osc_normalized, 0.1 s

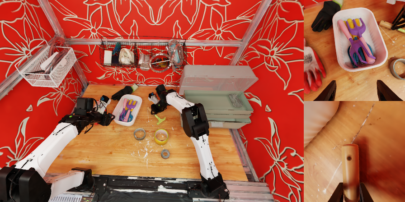R 452 -21 24, 10 43 -90, 61 -73 -29, 23. L 323 235 163, 63 -29 -72, -42 -91 1, 60. Camera -98 -34 794, 65 3 -76, 4 -100 -1

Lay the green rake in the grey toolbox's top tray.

[-0.004, 0.000, 0.033, 0.009, -0.002, -0.007, 1.00, 0.000, 0.000, 0.000, 0.000, 0.000, 0.000, -0.29]
